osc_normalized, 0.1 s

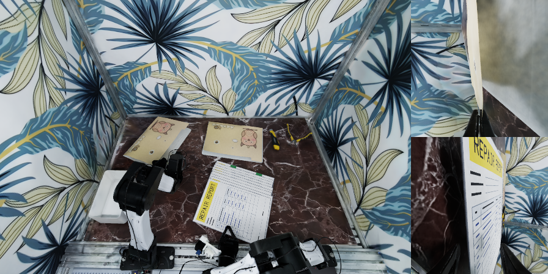R 76 -1 56, 92 -12 -38, 36 -14 92, 51. L 399 327 57, 66 67 -34, -22 -26 -94, 4. Camera -105 79 896, 62 0 -79, -1 -100 -1

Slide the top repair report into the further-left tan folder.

[0.000, 0.000, 0.000, 0.000, 0.000, 0.000, -0.08, -0.019, 0.002, 0.008, -0.018, 0.048, -0.015, 1.00]
